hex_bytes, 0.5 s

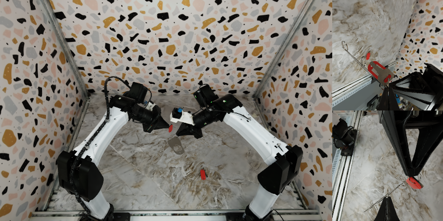R 70 624 398, -69 72 -9, -3 9 100, 2. L 17 613 430, 78 62 5, 58 -76 28, 2. Camera 875, 2 77 64, 100 -2 0

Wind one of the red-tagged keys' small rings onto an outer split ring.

800800800800800800FFF8098007F67FD8007E9FFF
